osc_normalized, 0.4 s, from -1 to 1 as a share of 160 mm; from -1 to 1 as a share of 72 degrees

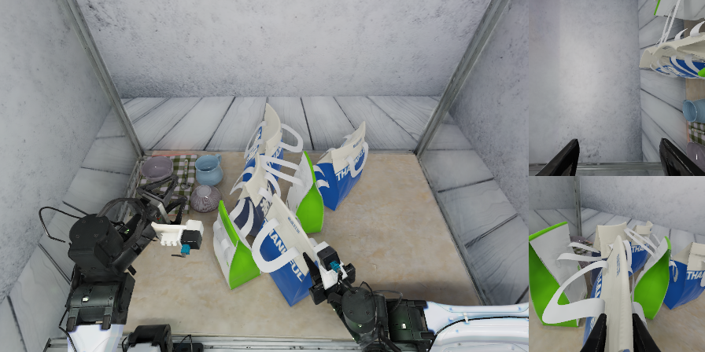R 165 -60 249, 89 44 -14, 46 -87 15, 23. L 240 233 383, 88 -48 0, 0 0 -100, 71. Camera -142 41 870, 66 1 -75, 1 -100 -1

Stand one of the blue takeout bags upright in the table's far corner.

[0.002, -0.005, 0.027, -0.016, -0.005, -0.004, -0.23, 0.000, 0.000, 0.000, 0.000, 0.000, 0.000, -0.53]
